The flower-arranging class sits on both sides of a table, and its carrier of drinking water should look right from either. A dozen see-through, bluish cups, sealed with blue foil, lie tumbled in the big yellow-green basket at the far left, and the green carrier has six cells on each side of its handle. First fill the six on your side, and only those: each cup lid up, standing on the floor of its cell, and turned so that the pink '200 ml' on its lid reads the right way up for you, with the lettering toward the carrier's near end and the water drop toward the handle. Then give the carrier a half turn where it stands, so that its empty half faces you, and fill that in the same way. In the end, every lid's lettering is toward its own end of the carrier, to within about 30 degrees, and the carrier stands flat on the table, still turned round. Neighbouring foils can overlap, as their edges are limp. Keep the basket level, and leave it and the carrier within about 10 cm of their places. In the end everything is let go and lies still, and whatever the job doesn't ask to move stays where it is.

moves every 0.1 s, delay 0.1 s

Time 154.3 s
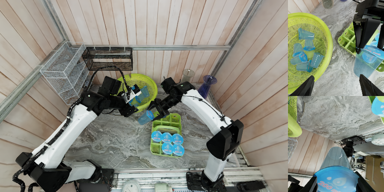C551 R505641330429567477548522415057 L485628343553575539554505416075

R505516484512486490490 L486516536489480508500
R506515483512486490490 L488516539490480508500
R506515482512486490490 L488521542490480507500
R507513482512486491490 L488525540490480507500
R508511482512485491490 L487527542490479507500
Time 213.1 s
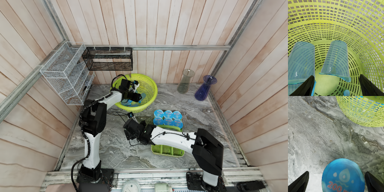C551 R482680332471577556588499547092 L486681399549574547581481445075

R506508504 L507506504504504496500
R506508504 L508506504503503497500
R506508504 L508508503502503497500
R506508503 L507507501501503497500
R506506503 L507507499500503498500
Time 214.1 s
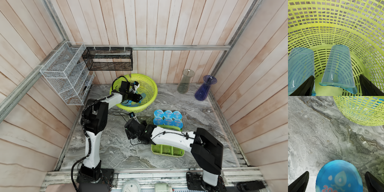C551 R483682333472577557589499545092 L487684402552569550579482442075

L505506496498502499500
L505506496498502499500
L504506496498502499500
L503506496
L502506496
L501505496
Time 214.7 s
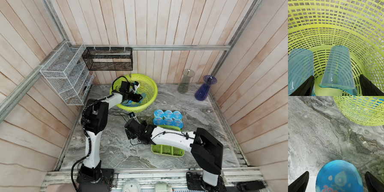C551 R483682333472577557589499545092 L488684402553568550579482441075

L501505496
L500505496
L500505496
L500505496
L500505496
L500505496
L500505497
L500505497
L500505497
R500500499500500500460 L501506498
R500500499500500500460 L502507498
R500495499500500500460 L505510500
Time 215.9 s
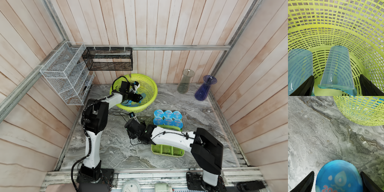C551 R484682333472577557589499545067 L488684402554568550578481441075

R500489500500500500460 L507513501
R504475496500501500460 L511517503
R507461491500502499460 L513522504
R507461492501501500460 L510521501497499501500
R509451488503502502490 L507522500497498502500
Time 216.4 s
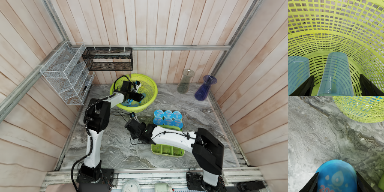C551 R486682332475580555590497544057 L491685405556566550577481439075

R511445484505503504490 L504523499496498502500
R513443481505504504490 L504524500496497502500
R518445479505504503490 L503525499495497503500
R524451477505505502490 L500525498495497503500
R528456476505505501490 L499525497495497503500
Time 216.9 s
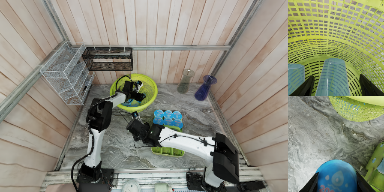C551 R491668325475579556590498543057 L495685406557565550576481437075

R534462475504506501490 L497525496495496503500
R537466475504506501490 L496524496495496503500
R539469477504506502490 L496524496494496503500
R542473480503506502490 L496524496494496503500
R544477484503506502490 L496524496494496504500
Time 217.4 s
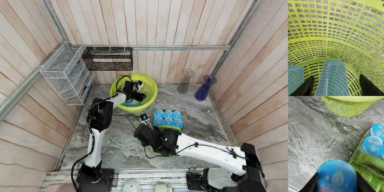C551 R503658315477578558592499539057 L495686407557565550576481437075

R544481488503506502490 L496524495494496504500
R545489495503507502490 L495524495494496504500
R546494502503507502490 L495524495494496504500
R544498507503508501490 L495524495494496504500
R529495506503505501490 L495524495494496504500
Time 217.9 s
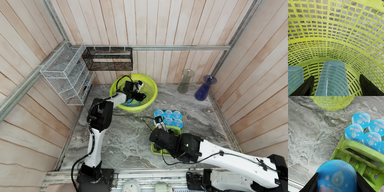C551 R520656311480578559595500532057 L495686407557565550576481437075

R520496507503503501490 L495524495494496504500
R516497508503501501490 L495524495494496504500
R517499509503501501490 L495524495494496504500
R513496509504500502490 L495523495494496504500
R508493509504499503490 L495524495494496504500
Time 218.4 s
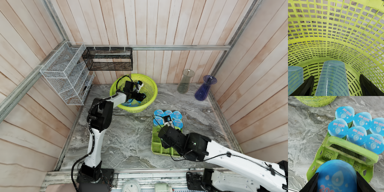C551 R531660314487580559597497525057 L495686407557565550576481437075

R504492508504499504490 L495524495494496504500
R503492508504499504490 L495523495495496504500
R502492507504498503490 L495523495495496504500
R502492507505498503490 L495524495494496504500
R502492508505499503490 L495524495494496504500
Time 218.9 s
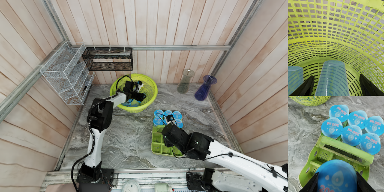C551 R534662315488580559597497524057 L495686407557565550576481437075

R501490507505499503490 L495524495494496504500
R498488506504499504490 L495524495494496504500
R496487505504498504490 L495524495494496504500
R496487504504498504490 L495524495494496504500
R496487504505498504490 L495523495494496504500
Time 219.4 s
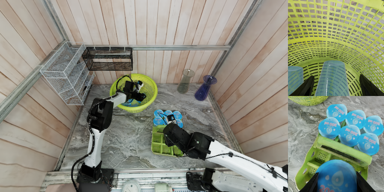C551 R536663316488580559597497523057 L495686407557565550576481437075

R496487504505498504490 L495523495494496504500
R497489504504499503490 L495524495494496504500
R498493503 L495523495495496504500
R499497502 L495523495495496503500
R499498501 L494524495494496504500
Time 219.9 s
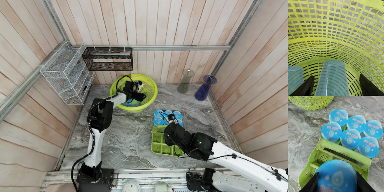C551 R535660317485577562597499525057 L495686407557565550576481437075

R499498501 L495524495494496504500
R499498501 L495524495494496504500
R499498501 L494523495494496504500
R499498501 L495524495494496504500
R499498501 L495523495494496504500
R500498501 L495523495494496504500
R500498501 L495523495494496504500
L495523495495496503500
L495523495495496503500
L494523495494496504500
L495524495494496504500
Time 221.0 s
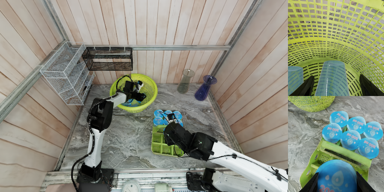C551 R534659317485577562597499525057 L495686407557565550576481437075

R502501500 L494525495494496504500
R502502501 L494527495494496504500
R503504501 L494531495494496504500
R503506501 L494535494494496504500
R504510501 L494536494494496504500
R504514501500501500490 L492538494494496504500
R504519500 L491538493493496504500
R503521499 L491538493493496504500
R502519500 L491537493492496504500
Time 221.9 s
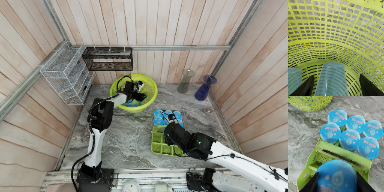C551 R535662318485577562597499523057 L496686407558563551575482437075

R501518501 L490537492492496505500
R501517501 L490537492492496505500
R501517501 L490537492492496505500
R502518501 L490537492492496505460
R502518500 L490537492492496505460
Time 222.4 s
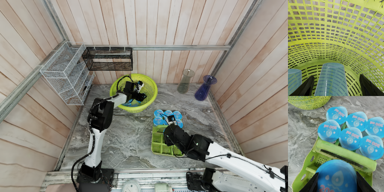C551 R535666319485576563597500522057 L496686408558563552575482437066

R502521499 L490535490491496504460
R501524498 L491533489491496505460
R501529498 L490530489491496506462
R500532498 L490527489491496507465
R500531499 L489524486488496509483
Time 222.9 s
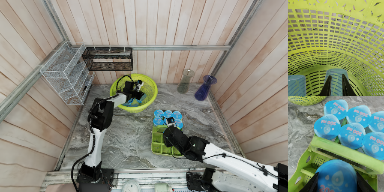C551 R536673319486577563597499522057 L497684410561558554575482436009

R500529499 L488514487487496509500
R499522500 L488502488488496509500
R499516499 L489493489490496508500
R500512499 L490486492493497507500
R501509498 L491485494496497506500
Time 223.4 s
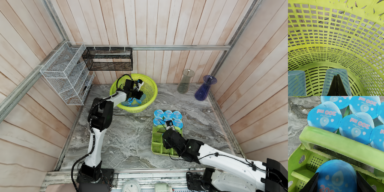C551 R536680319486577563598499522057 L496684408559565549575479438000

R502510497 L492480497498497505500
R503509497 L492476498500497504500
R503510496 L493471500502497504500
R503510496498498498490 L493469501503497503500
R503510496498498498490 L493467502504497503500
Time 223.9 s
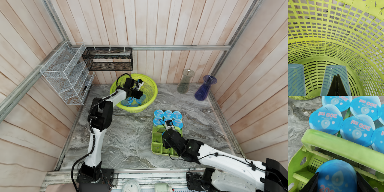C551 R535680319485576564598500522057 L495683406557570544576476440000

R503509496 L494465504505497502500
R501505497 L494462505507497502500
R501505497 L495460506508497502500
R502504497 L495457507508497501500
R502504497 L495458508509497501500
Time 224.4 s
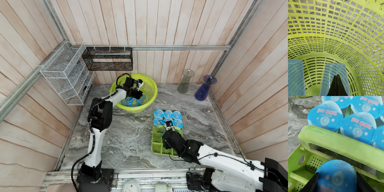C551 R536682319485576564597499523057 L495683405556572541576474441000

R502504497 L496458509510497501500
R502504497 L496458510511497500500
R501504497 L496458511511497500500
R501504497 L496458511511497500500
R501504497 L496458512511497500500
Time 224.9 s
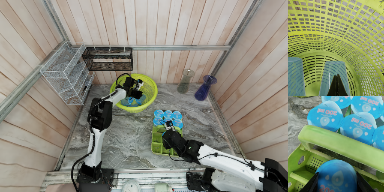C551 R536682319485576564597500523057 L495683404555573539577474441000

R501504497 L497459512512497500500
R501504497 L500463513511498499500
R501504497 L501473511509499499500
R501504497 L502486508506500499500
R501504497 L502498504
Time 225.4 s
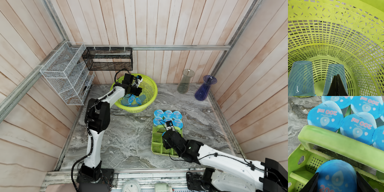C551 R536682319485576564597500523057 L493673406553570547578479442000

R501504497 L501503501
R501504497 L501504500
R501504497 L501504499
R501504497 L501505499
R501504497 L500505498
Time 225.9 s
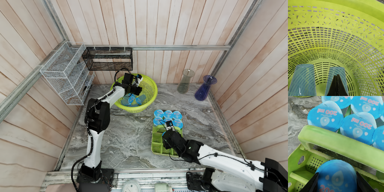C551 R536682319485576564597500523057 L494672407554569549578481441000

R502504497 L500505498
R501504497 L500505498
R501504497 L501505499
R501504497 L500505499
R501504497 L500505498
R501504497 L500505499
R501504497 L501505499
R501504497 L501504499
R501504497 L500504499
R501504497498500499514 L497500497
R501504497498500499512 L494496494
R501500497498500499510 L487487488498499500514
R501493498 L481474484499499501507
R499480499 L477461479498496503512
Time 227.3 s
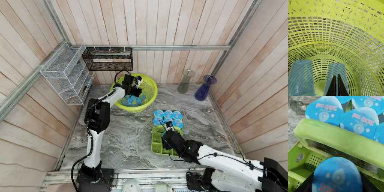C551 R536683318486577562597499524068 L493675404553571546578480441006

R498469500 L473453479497494505506
R495457501502501503500 L472458478494490510524
R496454500503501503500 L471470477490487515519
R498464498 L470475476489486517528
R500474497 L470477474489486517519
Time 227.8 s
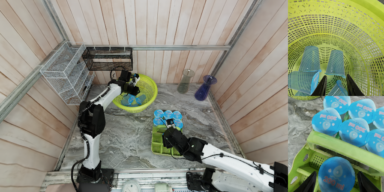C551 R536674318485577562597499524068 L486663397543578544584483448037

R501481498 L474479474491488515510
R500484499 L477479476493490513514
R498484501502501502500 L479478479495491511514
R497483502503501503500 L481477482497492509508
R496483502503501503500 L483477485498493508500
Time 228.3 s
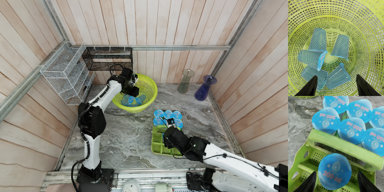C551 R537673317487579560597497524068 L480661390527589538590491457064

R495483503504501503500 L485476487499494506500
R495485503503501503500 L487477490500494505500
R498492502 L488479490501495505505
R501497501 L489479490501495505505
R502499501 L489477490501495504500
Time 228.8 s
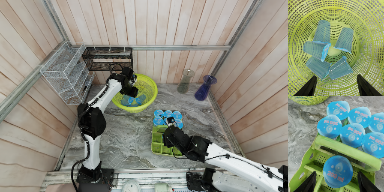C551 R536669317485577561597500524068 L477659387519592535592496461068

L491477493502496503500
L491478495502496502500
L493480496503496501500
L494480496503497501500
L494481497503497501500
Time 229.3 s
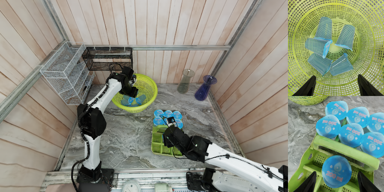C551 R536669317486577562597499523068 L476658386516593534593497462069

L494481497503497501500
L495483498503498501500
L497487498
L498495499
hold
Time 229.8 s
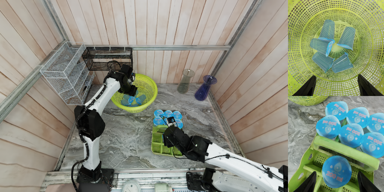C551 R536669317486577562597499523068 L475653385515592537593499464069

L500504500
L501504501
L501504501
L501504501
L501504501
L501503501
L501503501
L501503501
L501503501
L501503501
L501503501
L500503501
L501503501
L500503501
L500502501
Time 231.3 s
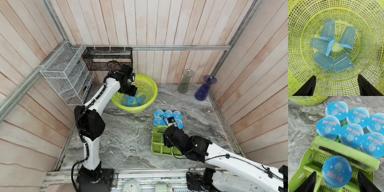C551 R536669317486577562597499523068 L475653384514592537593500464069

hold
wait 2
L503503503500500499500
L506507506
L514517514499500497500
L521524519498501496500
